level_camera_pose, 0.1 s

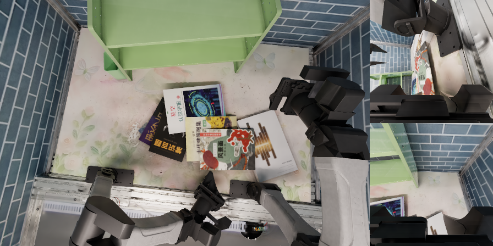R 323 543 163, 7 69 72, 100 0 -10, 73. L 94 706 -107, 59 47 65, -18 87 -46, 49. Camera 756, 0 99 15, 100 0 0
R581636291507569572600500490073 L523676223559547565482587454049

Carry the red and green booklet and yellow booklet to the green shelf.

L523677224559548565481587454050
